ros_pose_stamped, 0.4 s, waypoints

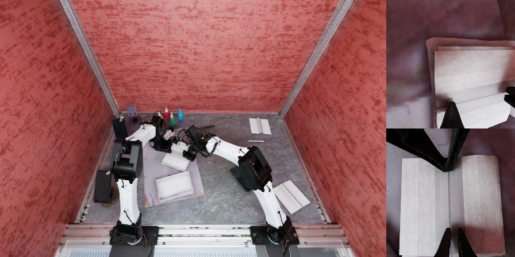R 382 95 45, 19 46 -87, 92 -39 0, 7. L 412 183 35, 4 -38 -92, -35 -87 34, 0. Camera -118 62 891, 63 -1 -77, 0 -100 1
right_pose: {position: {x: 0.3816, y: 0.0947, z: 0.0445}, orientation: {x: -0.807, y: -0.532, z: -0.213, w: 0.142}}
right_gripper: {position: 0.0066}
left_pose: {position: {x: 0.4115, y: 0.1835, z: 0.0354}, orientation: {x: 0.965, y: -0.172, z: 0.055, w: 0.188}}
left_gripper: {position: 0.0000}

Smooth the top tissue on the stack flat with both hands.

right_pose: {position: {x: 0.3776, y: 0.0887, z: 0.0205}, orientation: {x: -0.812, y: -0.534, z: -0.196, w: 0.131}}
right_gripper: {position: 0.0056}
left_pose: {position: {x: 0.4095, y: 0.1855, z: 0.0194}, orientation: {x: 0.965, y: -0.175, z: 0.048, w: 0.189}}
